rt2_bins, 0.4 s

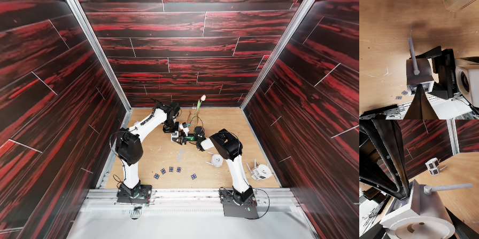R 337 89 98, 0 100 -3, 87 -1 -49, 72. L 338 90 151, 3 -19 -98, -2 -98 18, 0. Camera -58 26 795, 63 4 -78, 5 -100 -1

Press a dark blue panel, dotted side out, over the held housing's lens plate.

0 128 128 128 128 128 128 172 123 128 162 141 108 132 255
